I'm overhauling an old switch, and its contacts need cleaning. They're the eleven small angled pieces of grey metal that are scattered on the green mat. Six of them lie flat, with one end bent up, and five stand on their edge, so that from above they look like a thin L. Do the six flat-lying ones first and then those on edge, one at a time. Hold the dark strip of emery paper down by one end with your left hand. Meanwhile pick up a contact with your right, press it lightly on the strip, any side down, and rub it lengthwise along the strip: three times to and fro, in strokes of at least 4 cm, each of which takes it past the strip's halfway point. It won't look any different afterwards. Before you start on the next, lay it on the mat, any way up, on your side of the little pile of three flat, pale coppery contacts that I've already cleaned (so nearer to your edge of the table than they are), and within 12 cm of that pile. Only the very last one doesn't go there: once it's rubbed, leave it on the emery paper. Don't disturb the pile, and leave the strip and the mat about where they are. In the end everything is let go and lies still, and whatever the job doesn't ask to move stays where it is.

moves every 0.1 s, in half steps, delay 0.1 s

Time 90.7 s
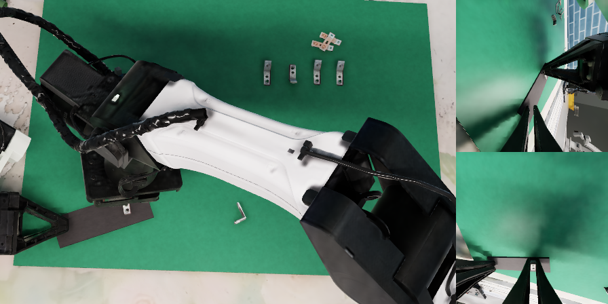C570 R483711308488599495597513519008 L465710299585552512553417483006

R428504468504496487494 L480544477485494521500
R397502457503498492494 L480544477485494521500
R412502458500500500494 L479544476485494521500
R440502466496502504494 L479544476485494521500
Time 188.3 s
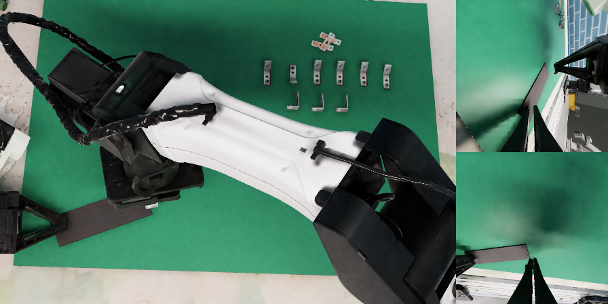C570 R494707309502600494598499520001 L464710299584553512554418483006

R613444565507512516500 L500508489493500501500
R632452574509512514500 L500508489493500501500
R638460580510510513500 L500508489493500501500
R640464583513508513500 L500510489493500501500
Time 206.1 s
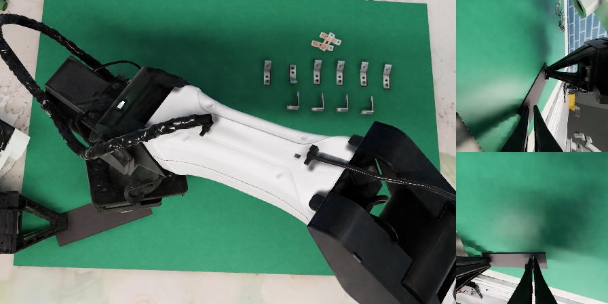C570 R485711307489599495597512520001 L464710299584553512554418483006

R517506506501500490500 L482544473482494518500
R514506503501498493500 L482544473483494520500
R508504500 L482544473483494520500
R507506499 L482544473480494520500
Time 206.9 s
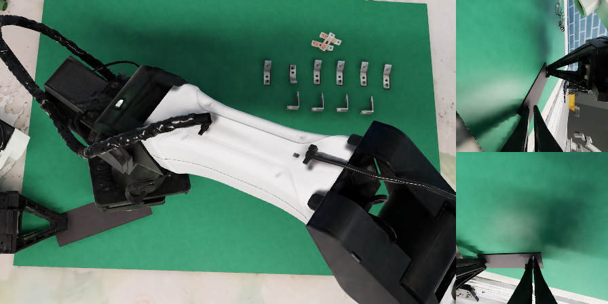C570 R487711308493600496597507521001 L464710299584552512554418483006

R465478485 L487532479486496514500
R452482483500500508500 L491526483489498511500
R448486482500502511500 L494518486490498507500
R456490487499502513500 L499514487493500504500
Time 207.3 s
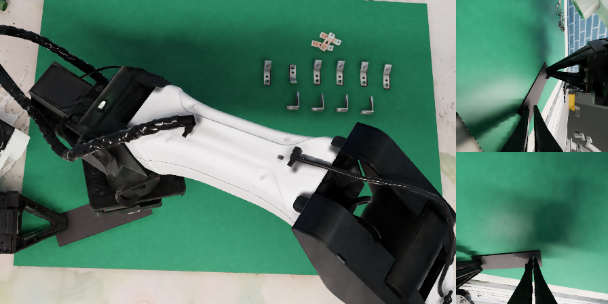C570 R486711306500600497597501522001 L464710299584553512554418483006

R462494493497504514500 L500508489493500501500
R463494492497502517500 L500508489493500501500
R463492492497502517500 L500508489493500501500
R463494492497502517500 L500508489493500501500
R463494492497502517500 L500510489493500501500
R463494492497502517500 L500508489493500501500
R463494492497502517500 L500508489493500501500
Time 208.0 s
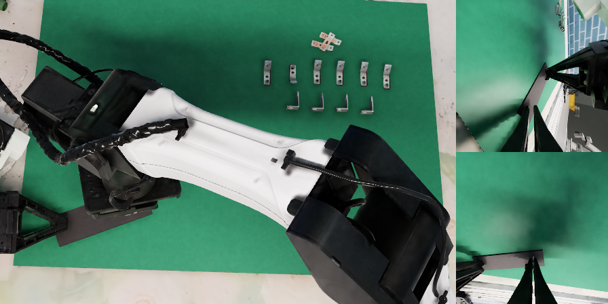C570 R486711306501600497598500522001 L464710299584553512554418483006

R467494493497502514500 L500508489493500501500
R467494493497500514500 L500508489493500501500
R469494494497498514500 L500508489493500501500
R470494493499498513500 L500510489493500501500
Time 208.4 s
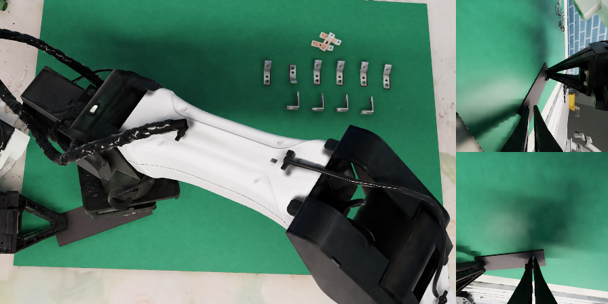C570 R485711306500600497598501520001 L464710299584553512554418483006

R472494494499498513500 L500508489493500501500
R475494494499498513500 L500508489493500501500
R484494499499498507500 L500510489493500501500
R500494503 L500510489493500501500
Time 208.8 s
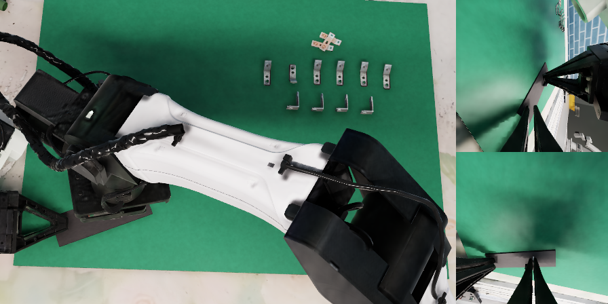C570 R481711305494600496597507521001 L464710299584552512554418483006

R510496507 L500510489493500501500
R510494507 L500508489493500501500
R510496507 L500508489493500504500
R507496507 L500510489493500504500
R507496504 L500510489492500503500
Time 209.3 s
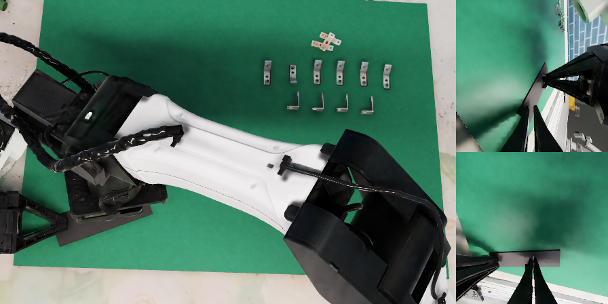C570 R480710304493600496597508522001 L464710299584552512554418483006

R506496503 L500508489493500501500
R506498503 L500510489492500503500
R504498504 L500510489492500503500
R503498503 L499510487492500503500
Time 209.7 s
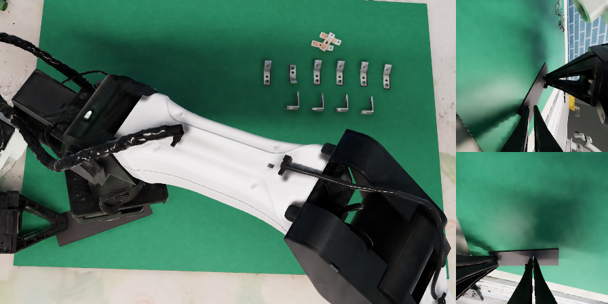C570 R481710304494600495597507522001 L464710299584552512554418483006

L499510487492500503500
L499510487492500503500
L500508489492500503500
R500498503501500501514 L500506492494500503500
R499498501501500501514 L500504494496500501500
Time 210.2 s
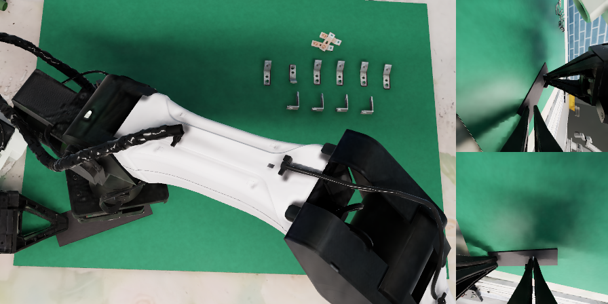C570 R481710304494600496597507522002 L464710299584552512554418483006

R499482501501500501512 L500502497499500501500
R500466500 L500500500500500500500
R509442506 L507488501501500493500
R517426508 L513476501501500484500
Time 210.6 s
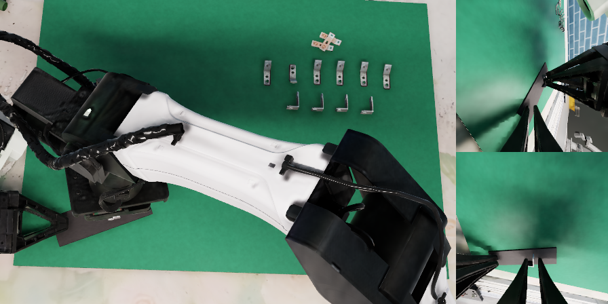C570 R481709305495600496597506521015 L464710299584552512554418483006

R547414518500500503513 L518466501503500477500
R571402525501500504513 L521456504504500473500
R603402538501500504516 L520448503506502472500
R626414540500498503510 L517438503507504473500
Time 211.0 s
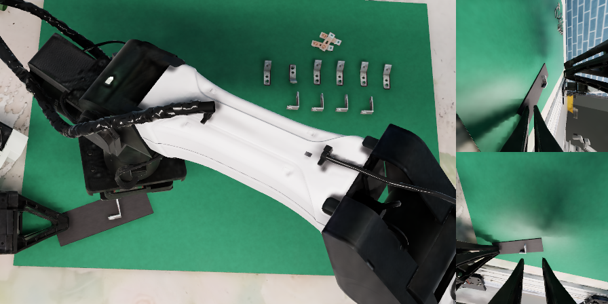C570 R488699310494600497598507520030 L465710300585550515552416485007

R644436539497494500514 L506424500508508477512
R649452538496492499510 L494410497507508482512
R643464535496490499505 L477404492503510489520
R636470533497488500500 L469402489501512493514
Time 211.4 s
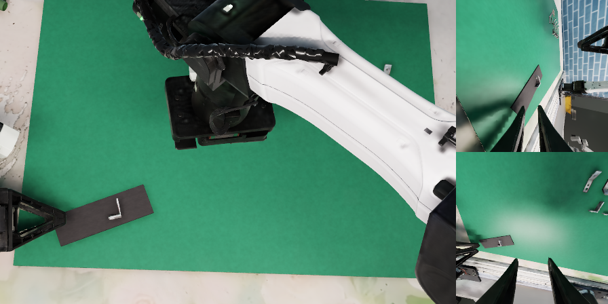C570 R510688320494600498598507516046 L463705300585549517552416484021

R616478525497488500500 L467414479497512497517
R598484518497486503500 L470428468493512499511
R565488505497486503500 L480446463492512497509
R542492497497488503500 L486456472496510499500
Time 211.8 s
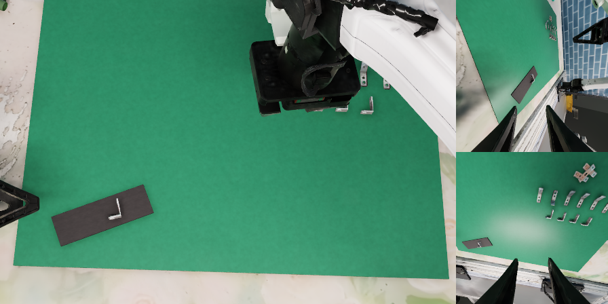C570 R530686328494600497599506516046 L456695301582554516556419484043

R517492489497490503500 L497464480500508494500
R506492483499492504500 L503466492504506490500
R499492482499494504500 L507464501507504487500
R499492482 L507462507510502487500
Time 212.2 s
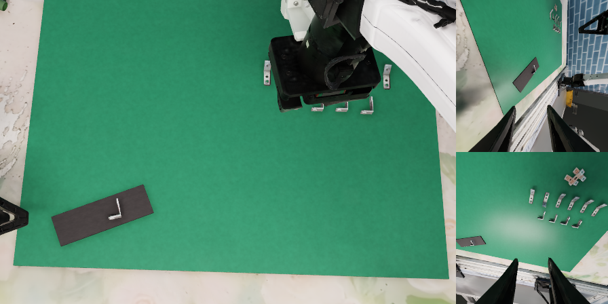C570 R534686329495600497598506520046 L454695297581558510559420486045

R499490484 L509462511510500487500
R497492483 L510462513510500487500
R496492487 L509464511510500487500
R497494492 L510470507506500486500
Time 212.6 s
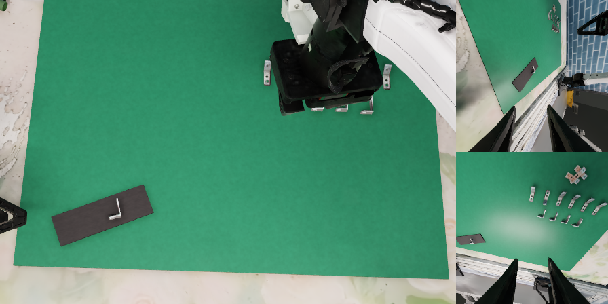C570 R534685328494600497598506521046 L454693297581558511559421484045

R497500494 L508480503503500489500
R499502496 L508488500500502492500
L506492500
L503496500
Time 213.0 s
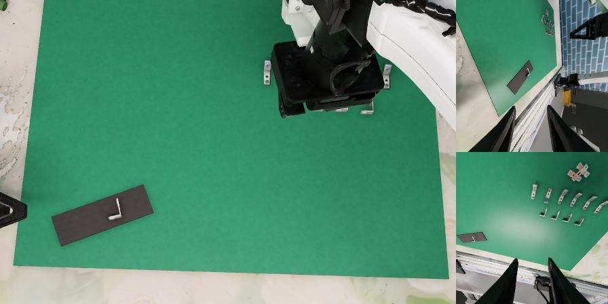C570 R534685327493600496597508521046 L455691298584554512555418482045

hold
hold
hold
hold
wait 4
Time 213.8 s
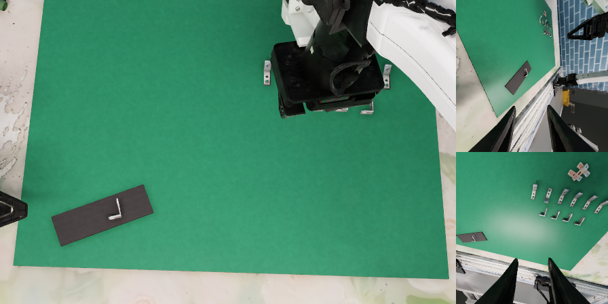C570 R534685327493600496597508521046 L455690298584553512554418482045

hold
hold
hold
hold
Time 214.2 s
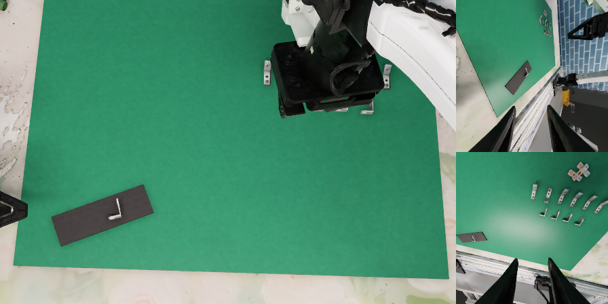C570 R534685327493600496597508521046 L455690298584553512554418482045

hold
hold
hold
hold
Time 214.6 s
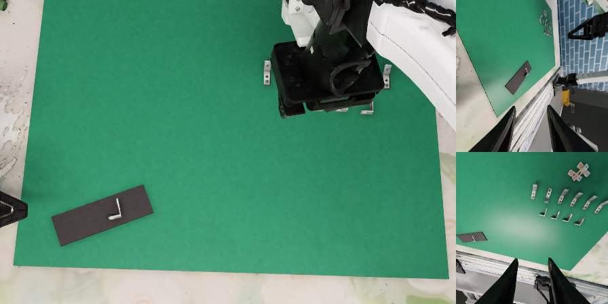C570 R534685327493600496597508521046 L455690298584553512554418482045

hold
